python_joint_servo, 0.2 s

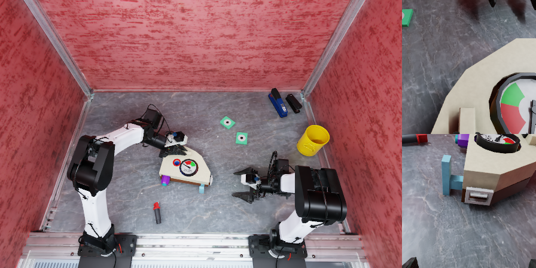R joints -6 97 23 -4 -72 -85, 219 -171 45, 17 93 -32, 98 -13 13, 80. L joints -18 118 78 -35 56 74, 345 42 81, -14 -82 -55, -99 17 -1, 12. Camera -83 -38 924, 52 1 -85, 1 -100 -1
right.servo_j([-0.108, 1.694, 0.405, -0.069, -1.258, -1.480])
right.gripper.move(0.080)
left.servo_j([-0.318, 2.064, 1.359, -0.613, 0.973, 1.283])
left.gripper.move(0.012)

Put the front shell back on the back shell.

left.servo_j([-0.310, 2.074, 1.350, -0.597, 0.993, 1.288])
left.gripper.move(0.000)
